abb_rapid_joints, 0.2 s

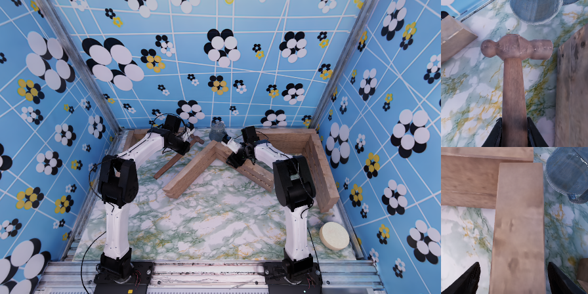R joints 16 121 88 -24 -21 -34, 484 -102 73, 38 48 -79, 82 -57 5, 70. L joints -17 126 106 -39 7 16, 518 128 102, 43 -25 -87, -55 -83 -4, 26. Camera -118 -59 882, 64 1 -77, 1 -100 -1
T_ROB_R: MoveAbsJ [16.4,121.4,88.4,-24.3,-21.2,-33.9], vmax, fine, tool0;
T_ROB_R: g_MoveTo 70.4;
T_ROB_L: MoveAbsJ [-16.7,125.7,105.8,-39.5,6.9,15.5], vmax, fine, tool0;
T_ROB_L: g_MoveTo 26.1;

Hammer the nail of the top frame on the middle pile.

T_ROB_R: MoveAbsJ [16.3,120.9,88.8,-22.8,-22.5,-31.8], vmax, fine, tool0;
T_ROB_R: g_MoveTo 71.6;
T_ROB_L: MoveAbsJ [-17.1,120.9,108.7,-45.3,6.8,15.2], vmax, fine, tool0;
T_ROB_L: g_MoveTo 0.0;
